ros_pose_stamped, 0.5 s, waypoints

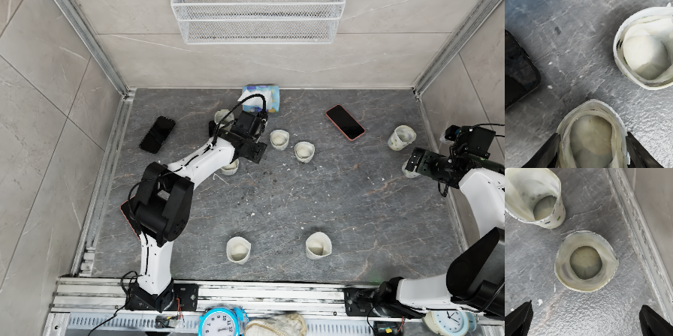R 370 -462 111, 45 -19 -87, -39 -92 0, 90. L 464 58 38, 42 -23 -88, -48 -88 0, 56. Camera 23 36 842, 42 3 -91, 2 -100 -2
right_pose: {position: {x: 0.3702, y: -0.4624, z: 0.1111}, orientation: {x: 0.949, y: -0.190, z: 0.246, w: 0.051}}
right_gripper: {position: 0.0904}
left_pose: {position: {x: 0.4639, y: 0.0581, z: 0.0384}, orientation: {x: 0.940, y: -0.238, z: 0.238, w: 0.063}}
left_gripper: {position: 0.0564}

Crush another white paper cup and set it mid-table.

right_pose: {position: {x: 0.3769, y: -0.4640, z: 0.1056}, orientation: {x: 0.949, y: -0.190, z: 0.247, w: 0.050}}
right_gripper: {position: 0.0914}
left_gripper: {position: 0.0800}
